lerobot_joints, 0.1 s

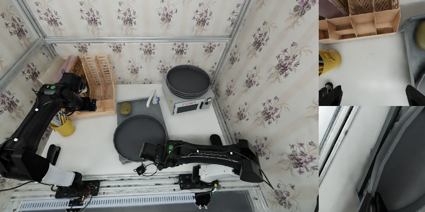R joints 73 68 48 -53 16 -50, 106 -84 111, 35 21 -91, 77 49 41, 5. L joints -9 86 90 -71 -4 -8, 331 262 237, 40 1 -92, 0 -100 -1, 87. Camera -151 -71 844, 62 -6 -78, -7 -100 2
{"right_j1.pos": 73.4, "right_j2.pos": 67.7, "right_j3.pos": 47.6, "right_j4.pos": -52.7, "right_j5.pos": 15.8, "right_j6.pos": -50.2, "right_grip.pos": 5, "left_j1.pos": -9.1, "left_j2.pos": 86.4, "left_j3.pos": 89.6, "left_j4.pos": -70.8, "left_j5.pos": -3.6, "left_j6.pos": -8.0, "left_grip.pos": 99}

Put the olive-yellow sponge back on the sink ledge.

{"right_j1.pos": 73.4, "right_j2.pos": 67.7, "right_j3.pos": 47.6, "right_j4.pos": -52.7, "right_j5.pos": 15.8, "right_j6.pos": -50.2, "right_grip.pos": 0, "left_j1.pos": -5.7, "left_j2.pos": 81.4, "left_j3.pos": 87.7, "left_j4.pos": -70.8, "left_j5.pos": -0.2, "left_j6.pos": -2.0, "left_grip.pos": 100}
